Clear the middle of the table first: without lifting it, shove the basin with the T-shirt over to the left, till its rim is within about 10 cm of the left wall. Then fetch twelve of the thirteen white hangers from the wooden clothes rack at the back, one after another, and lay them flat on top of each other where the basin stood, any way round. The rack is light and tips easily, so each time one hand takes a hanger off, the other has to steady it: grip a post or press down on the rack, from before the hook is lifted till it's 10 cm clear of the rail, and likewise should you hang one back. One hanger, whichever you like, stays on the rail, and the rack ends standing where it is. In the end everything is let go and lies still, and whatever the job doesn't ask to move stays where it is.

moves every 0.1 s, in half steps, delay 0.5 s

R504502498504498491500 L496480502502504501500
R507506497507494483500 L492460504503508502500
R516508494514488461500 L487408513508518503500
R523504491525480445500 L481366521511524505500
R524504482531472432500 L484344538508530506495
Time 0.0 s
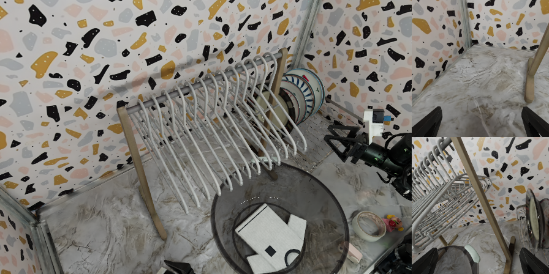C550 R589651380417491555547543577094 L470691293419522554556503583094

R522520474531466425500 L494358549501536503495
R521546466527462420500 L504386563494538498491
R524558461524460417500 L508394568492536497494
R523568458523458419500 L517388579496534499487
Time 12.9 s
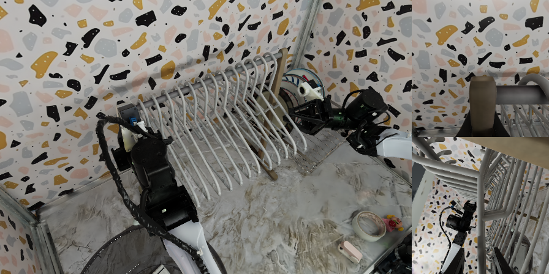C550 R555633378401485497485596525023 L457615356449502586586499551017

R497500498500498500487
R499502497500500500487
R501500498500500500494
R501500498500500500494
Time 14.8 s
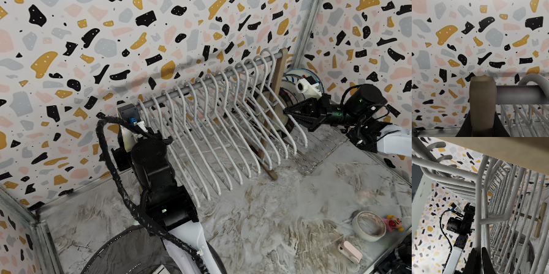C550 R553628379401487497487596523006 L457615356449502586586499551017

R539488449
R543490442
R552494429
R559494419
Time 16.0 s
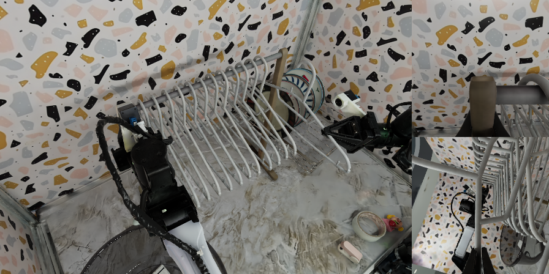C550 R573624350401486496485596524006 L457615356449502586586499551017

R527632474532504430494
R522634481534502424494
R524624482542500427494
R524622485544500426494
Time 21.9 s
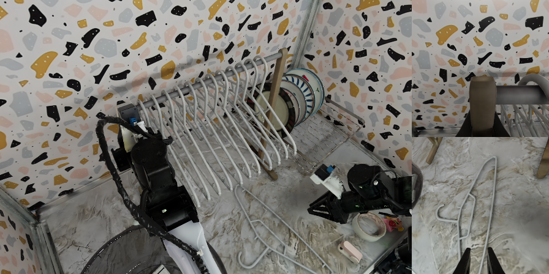C550 R581686343427567515556546569019 L457615356449503586586499551017

R442326562463484584508
R437320566465488582512
R437314569467492582509
R435326555478492569508
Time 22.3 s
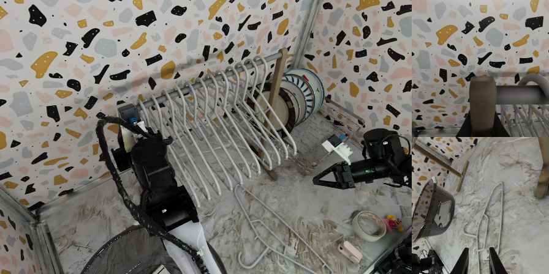C550 R579672357409542504538575554028 L457615356449503586586499551017

R435344533488492557500
R448380506498492539500
R462414489502494526500
R483446489503496517500
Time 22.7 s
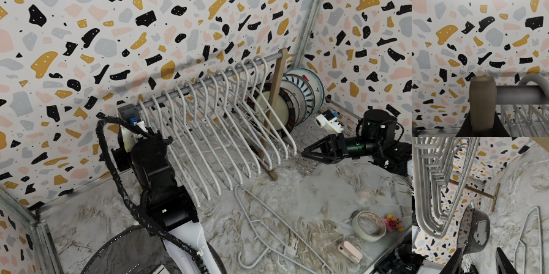C550 R568656370400509500509594532043 L457615356449503586586499551017

R493464493505498511500
R498472496504498508500
R497474493506498506500
R497474493508496506500
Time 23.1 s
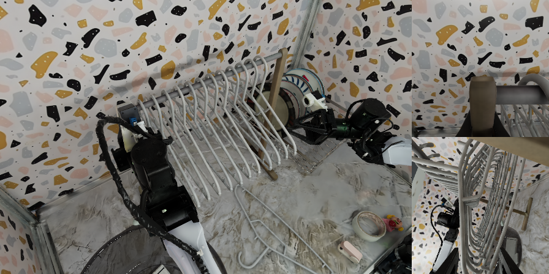C550 R559640376401489499489596525046 L457615356449503586586499551017

R497474493508496506500
R498476492507496504500
R498486492505496503500
R500496493
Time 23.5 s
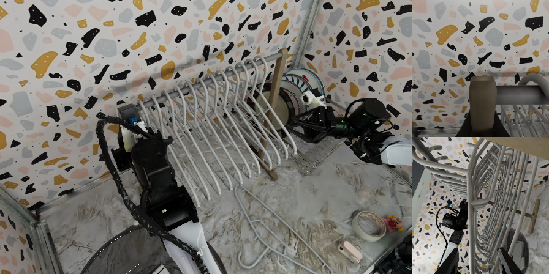C550 R558639376401487500487596523046 L457615356449503586586499551017

R499498494
hold
hold
hold
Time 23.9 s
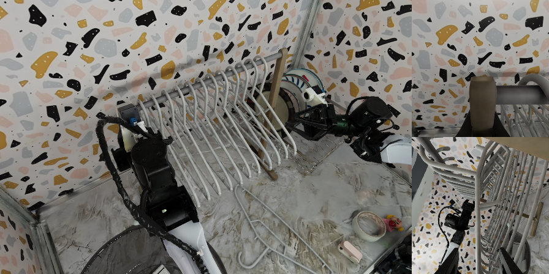C550 R558636376401485499485595526046 L457615356449503586586499551017

hold
hold
R490500501
R482498502
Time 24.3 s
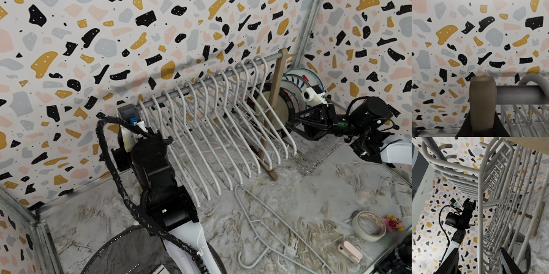C550 R558635375401484498484595527046 L457615356449503586586499551017

R467498502
R460498507
R460502509497504498500
R463504512497506498500
R476508515498508496485
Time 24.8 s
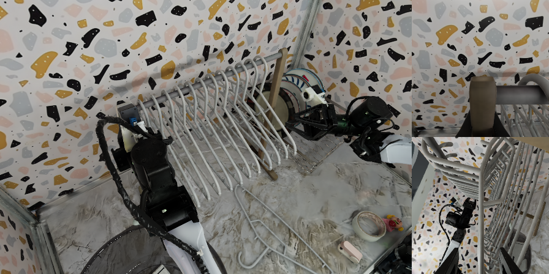C550 R556635374401484496483595527046 L457615356449503586586499551017

R483508515498508496485
R493508514498508496472
R496510514499508497480
R497512512499508497489
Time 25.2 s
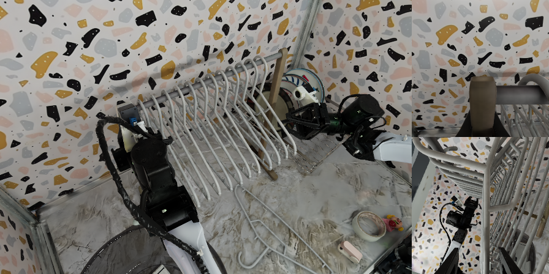C550 R550633373402483493482595527046 L457615356449503586586499551017

R497510512499508497500
R498510511499506497500
R499510509
R498508506498504499488
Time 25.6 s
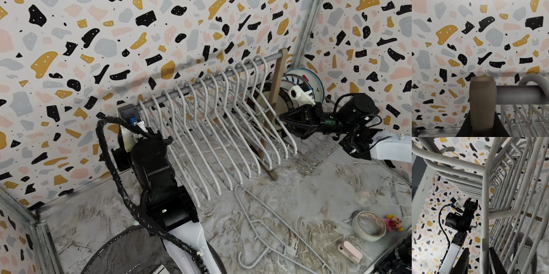C550 R548633373402484494483595526013 L457615356449503586586499551017

R499506504498502499488
R501504503500502500494
R500502500500500500494
R500502500500500500494
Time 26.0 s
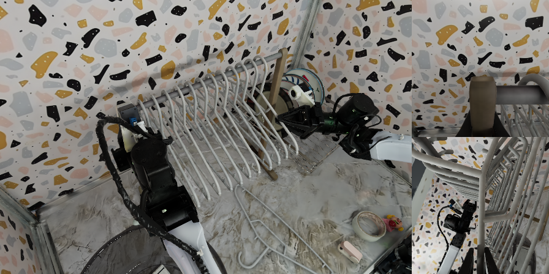C550 R548633374401484496484595527012 L457615356449503586586499551017

hold
hold
hold
hold
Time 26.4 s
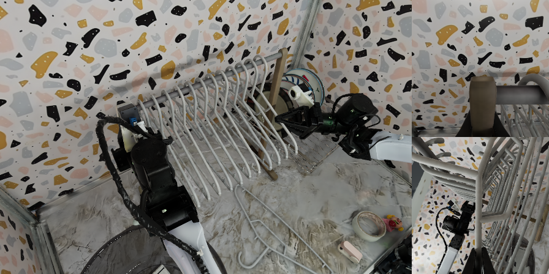C550 R548634375401485497484595527006 L457615356449503586586499551017

R501486498
R501472498
R502448497
R503424495
R508416488
R515414481
R523430469
R527444463
R533456457
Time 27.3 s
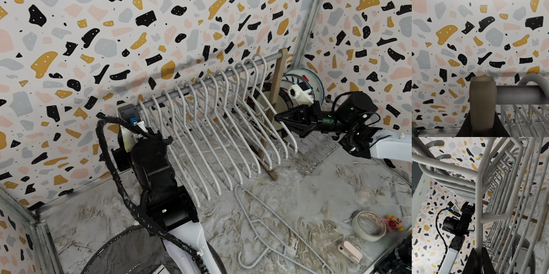C550 R547632376401486498486596525006 L457615356449503586586499551017

R537468452
R544480445
R547484437
R557486425
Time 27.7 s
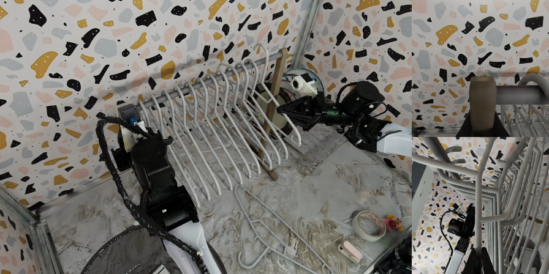C550 R548624374401486498486596525006 L457615356449503586586499551017

R567486415
R579500399506500502494
R586514389508500498494
R590534380511500491494
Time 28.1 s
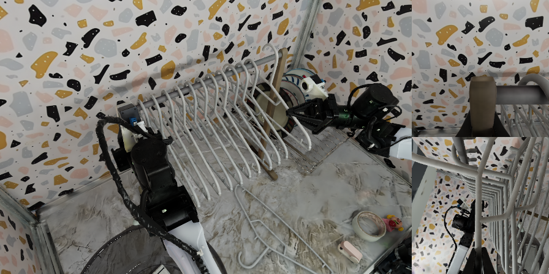C550 R553623368401486498486596525006 L457615356449503586586499551017

R590550380513500484494
R584578388519502472494
R579604399525502459494
R560628427530504443494
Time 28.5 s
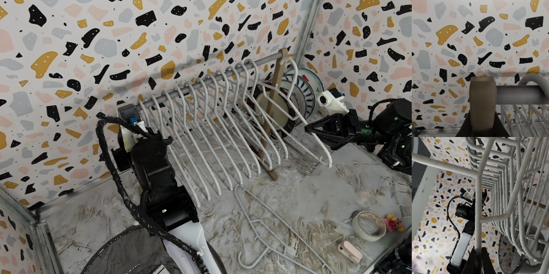C550 R564624353401486497486596526006 L457615356449503586586499551017

R548646450535504430494
R536652471538506422494
R534646482542506420494
R533628486547504423494
